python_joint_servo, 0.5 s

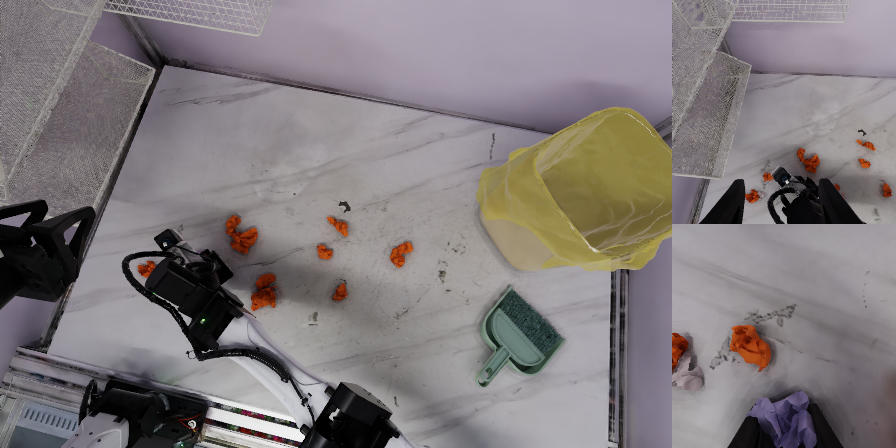R joints 67 161 144 -31 11 13, 291 313 14, 44 52 -73, 76 -65 0, 31. L joints 3 63 93 -67 -2 0, 279 321 389, 80 5 -59, 6 -100 -1, 47. Camera 234 1 770, 25 6 -97, 22 -98 0
right.servo_j([1.172, 2.811, 2.505, -0.538, 0.197, 0.227])
right.gripper.move(0.031)
left.servo_j([0.044, 1.091, 1.618, -1.166, -0.028, -0.008])
left.gripper.move(0.047)

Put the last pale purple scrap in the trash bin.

right.servo_j([1.181, 2.641, 2.346, -0.564, 0.207, 0.236])
right.gripper.move(0.027)
